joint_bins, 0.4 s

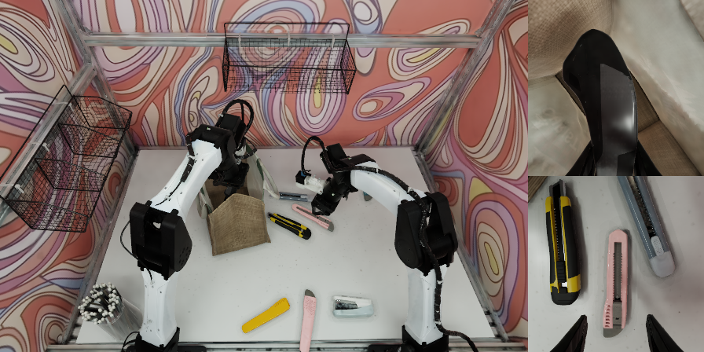R joints 20 121 97 -54 -11 -38, 419 -119 76, 14 26 -96, 86 -52 -2, 55. L joints -20 120 120 -76 0 -4, 427 147 183, 23 -8 -97, -28 -96 1, 32. Camera -117 60 888, 63 0 -77, 0 -100 0

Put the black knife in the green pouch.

128 128 127 128 128 128 154 131 134 93 156 142 120 0
